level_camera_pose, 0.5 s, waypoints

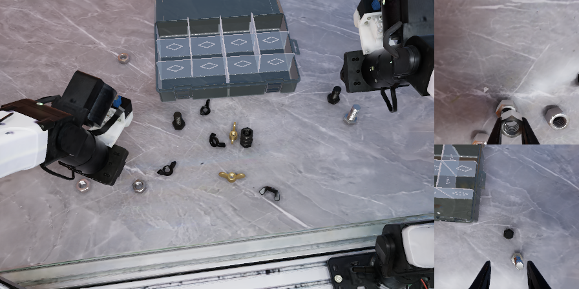R 253 572 467, -7 82 57, 99 0 13, 40. L -194 673 324, 11 97 23, 92 -1 -39, 23. Camera 706, 0 87 49, 100 0 0
R563643367493582557599500513040 L451668331511597523592499461023

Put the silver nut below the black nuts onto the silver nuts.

R563643367493582557599499513040 L451667332510596525592500462019
